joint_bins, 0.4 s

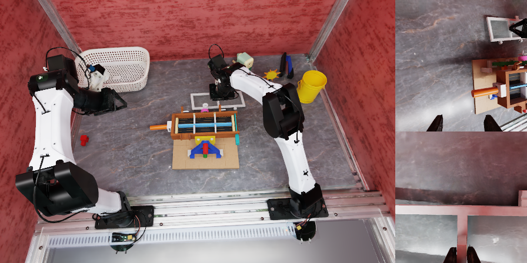R joints 27 135 114 -48 3 24, 483 -67 34, 32 10 -94, 6 -99 -8, 8. L joints 14 83 87 -75 31 10, 309 288 242, 37 -44 -82, -12 -90 43, 40. Camera -133 34 831, 49 0 -87, -5 -100 -2

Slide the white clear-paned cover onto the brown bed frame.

125 118 140 109 125 122 0 128 128 128 128 128 128 115
